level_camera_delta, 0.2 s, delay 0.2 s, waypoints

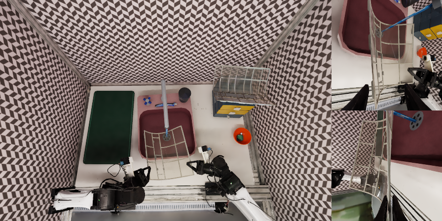R 123 986 50, -88 40 24, 44 89 9, 5. L -105 875 17, 44 69 58, 76 -62 17, 51. Camera 1150, 0 94 35, 100 0 0

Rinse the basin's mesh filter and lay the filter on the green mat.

R498479515509504505495 L499509503501501506501
